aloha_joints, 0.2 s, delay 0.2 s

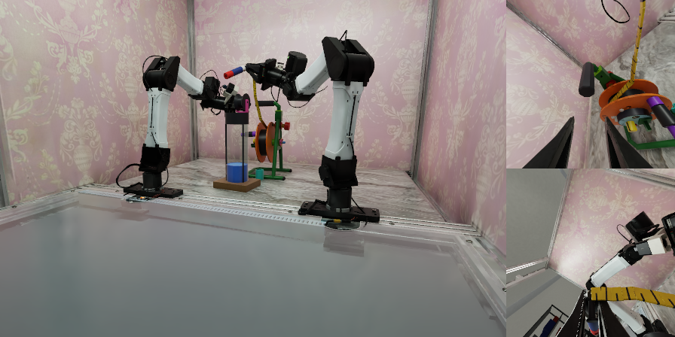R joints 41 83 60 52 -39 88, 250 51 433, 12 93 35, 39 28 -88, 15. L joints -2 99 80 -7 70 73, 424 126 293, 27 -95 -16, -69 -7 -72, 41. Camera -796 -343 273, 92 33 -19, 34 -94 0
[-0.039, 1.730, 1.401, -0.129, 1.220, 1.265, 0.44, 0.715, 1.453, 1.045, 0.913, -0.678, 1.533, 0.16]

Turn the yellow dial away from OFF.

[-0.073, 1.691, 1.431, -0.190, 1.165, 1.246, 0.45, 0.715, 1.453, 1.045, 0.913, -0.678, 1.533, 0.00]
